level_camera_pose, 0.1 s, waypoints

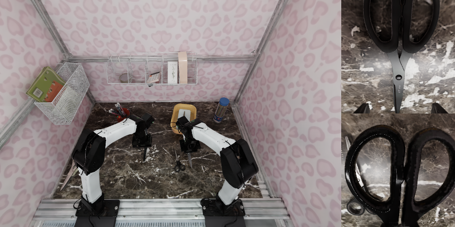R 94 791 375, 0 100 -2, 99 0 14, 16. L -168 822 422, 1 100 -2, 100 -1 3, 56. Camera 885, -1 77 64, 100 1 0
R524698344500600498599500514016 L458705355501600498600499503056

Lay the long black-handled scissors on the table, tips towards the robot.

R527706351500600498600500505000 L458706355502600497600498503057
